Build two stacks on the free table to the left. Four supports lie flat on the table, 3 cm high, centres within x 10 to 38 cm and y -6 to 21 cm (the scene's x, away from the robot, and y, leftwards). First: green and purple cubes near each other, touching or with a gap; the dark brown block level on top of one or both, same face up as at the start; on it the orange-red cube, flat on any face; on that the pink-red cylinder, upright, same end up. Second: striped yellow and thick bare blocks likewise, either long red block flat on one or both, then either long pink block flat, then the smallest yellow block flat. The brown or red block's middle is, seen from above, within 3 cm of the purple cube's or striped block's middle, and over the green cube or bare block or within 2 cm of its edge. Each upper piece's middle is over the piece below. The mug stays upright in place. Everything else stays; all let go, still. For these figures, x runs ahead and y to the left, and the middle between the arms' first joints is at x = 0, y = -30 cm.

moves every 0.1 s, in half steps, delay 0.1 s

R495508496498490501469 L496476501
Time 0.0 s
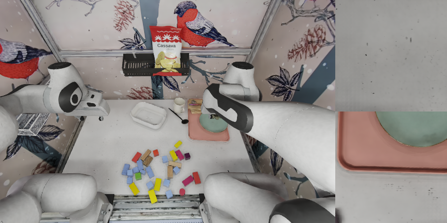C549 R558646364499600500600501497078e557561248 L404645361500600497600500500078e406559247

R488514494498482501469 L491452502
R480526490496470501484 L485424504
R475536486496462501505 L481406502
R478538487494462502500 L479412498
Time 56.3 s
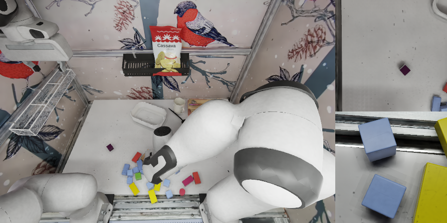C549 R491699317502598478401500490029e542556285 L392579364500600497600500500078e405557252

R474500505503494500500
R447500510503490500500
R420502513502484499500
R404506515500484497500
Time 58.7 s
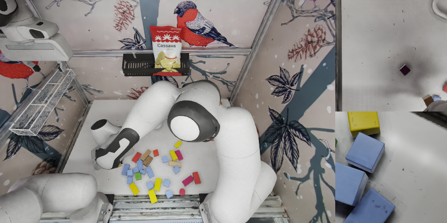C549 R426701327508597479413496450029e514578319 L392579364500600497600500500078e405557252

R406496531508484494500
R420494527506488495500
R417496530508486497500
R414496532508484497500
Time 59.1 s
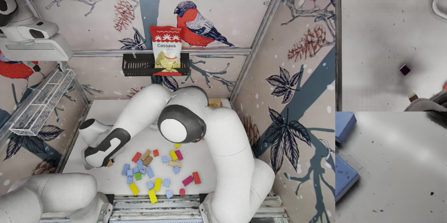C549 R414701328510597479416496445029e507586322 L392579364500600497600500500078e405557252

R407494535508480497500
R420492533508484497500
R415496534508484497500
R412498536509484496500
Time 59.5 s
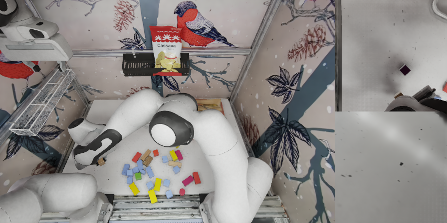C549 R403702330511597480421496439029e500594322 L392579364500600497600500500078e405557252

R403498538509482496500
R424496535508486497500
R437516533509490498500
R454530532509492498500
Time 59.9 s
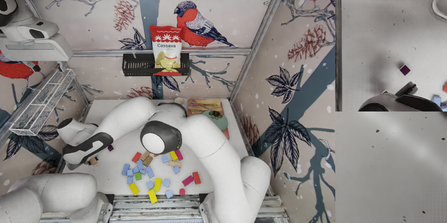C549 R392704331513597481426496433029e494605321 L392579364500600497600500500078e405557252

R465532534510494497500
R476530531509496496500
R483522528509498496500
R489514526509500498500
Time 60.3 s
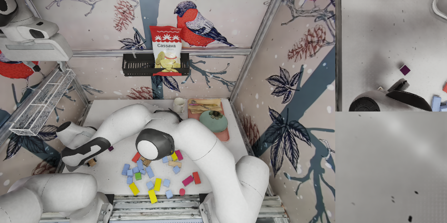C549 R388712332514597481427497431029e490613321 L392579364500600497600500500078e405557252

R492506526509500498500
R495494526509500498500
R493484528512498499500
R492480526512498499500
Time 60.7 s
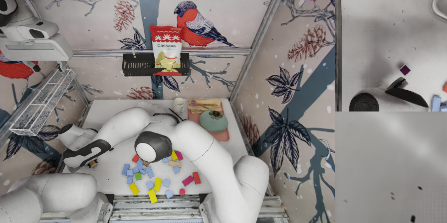C549 R388716332514597480427496432029e489616321 L392579364500600497600500500078e405557252

R494478525512498499500
R494480522510500500500
R495480524510500500500
R497482520509500498500
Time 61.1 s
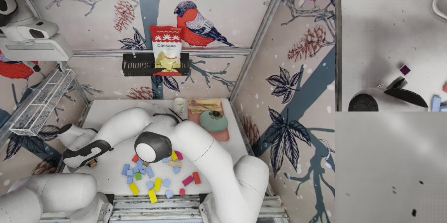C549 R387715334514598483428498430029e489616321 L392579364500600497600500500078e405557252

R500490513
R501500504
R500508497
R501514494
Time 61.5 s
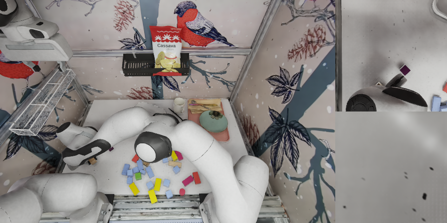C549 R387714336514598485429500430029e489616321 L392579364500600497600500500078e405557252

R501516494
R499516496
R498512497
R498510497
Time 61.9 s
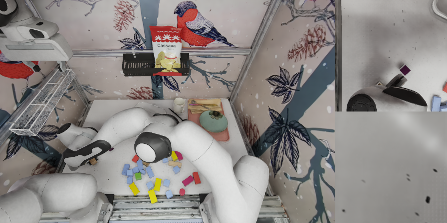C549 R388715336515598485429500430029e488617321 L392579364500600497600500500078e405557252

R496508495
R496506495
R496504495
R496504498
R496504498
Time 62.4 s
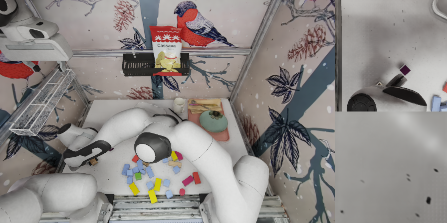C549 R388716336515598485429500430029e488617321 L392579364500600497600500500078e405557252

R496504498
R498504497
R498502497
hold
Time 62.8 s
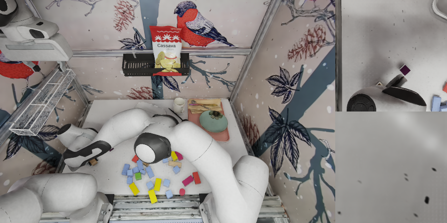C549 R388716335515598485428501431029e488618321 L392579364500600497600500500078e405557252

hold
hold
R500502500498500501531
R500502500498500501531
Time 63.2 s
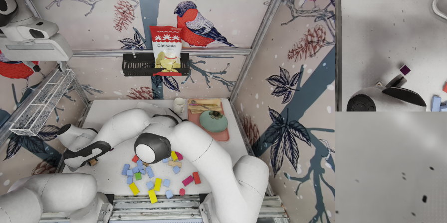C549 R387716335515598485428500431047e488618321 L392579364500600497600500500078e405557252

R500500500498500501523
hold
hold
hold
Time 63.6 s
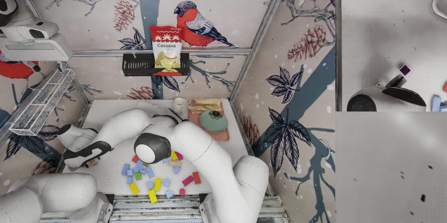C549 R387716335514598485428500431060e488618321 L392579364500600497600500500078e405557252

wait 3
R503484500
R503470500
R504438499
R507406500
R542392503503514498515
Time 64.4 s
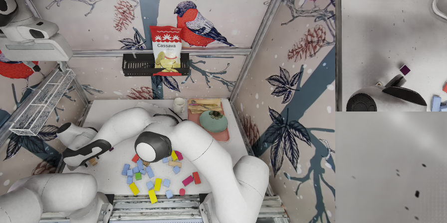C549 R386712336512598484427498431060e490615322 L392579364500600497600500500078e405557252

R578390504502526496515
R611418504504538495510
R630448502502542496500
R623472497500538497500
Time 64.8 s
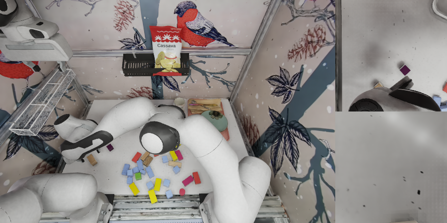C549 R392699339509599486418499442076e496603323 L392579364500600497600500500078e405557252

R625486493499540498500
R624486492500542500500
R611486491500540500500
R615482496502542499500
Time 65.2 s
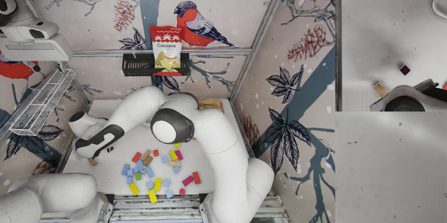C549 R408699340505599485408499460076e506589324 L392579364500600497600500500078e405557252

R619478498502544499500
R607478499502540499500
R612478503502542499500
R615478503503544498500
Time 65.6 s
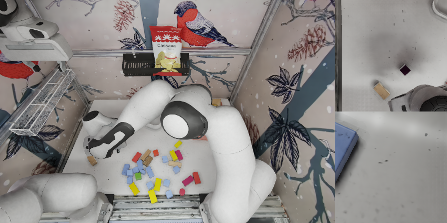C549 R420697340502599486403499477076e514580323 L392579364500600497600500500078e405557252

R607480502503540498500
R612480506504542499500
R615480506504546499500
R605480506504542499500
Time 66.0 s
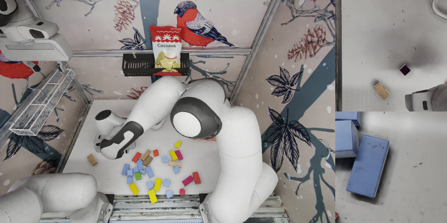C549 R431697341500599487400499493076e520574320 L392579364500600497600500500078e405557252

R610480507504544499500
R613478507504546499500
R605478506504542499500
R610478510504544499500
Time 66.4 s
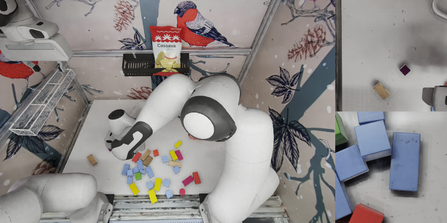C549 R443696343498599489401500512076e526568315 L392579364500600497600500500078e405557252

R613478510504546499500
R603480507504542499500
R609480508506544498500
R612478508506546498500
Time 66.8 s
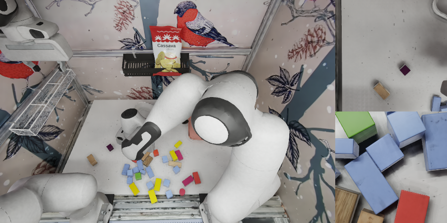C549 R457695344497600491405500532076e532563309 L392579364500600497600500500078e405557252

R602478508506544498500
R606478508506544498500
R609478508506546498500
R600480507504542499500
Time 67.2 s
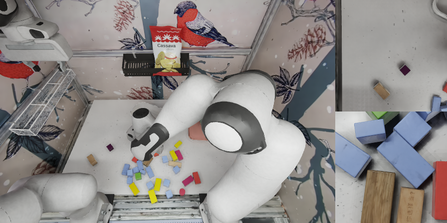C549 R468694346497600493412501547076e536560304 L392579364500600497600500500078e405557252

R606478508504544499500
R609478508507548500500
R599478508507544500500
R603478507507546500500
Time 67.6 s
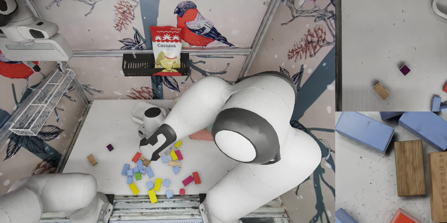C549 R483693348498600496424501564076e541557297 L392579364500600497600500500078e405557252

R608478506506546498500
R598480506504542499500
R595480506504542499500
R586480505504538499500
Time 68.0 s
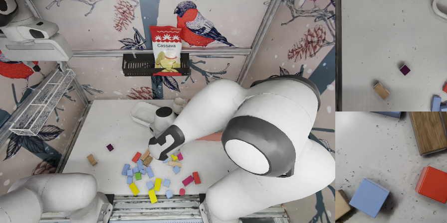C549 R495692349499600497436501577076e545556291 L392579364500600497600500500078e405557252

R577482502506536501500
R568482501504532502500
R554484499504526502500
R547484499504524502500
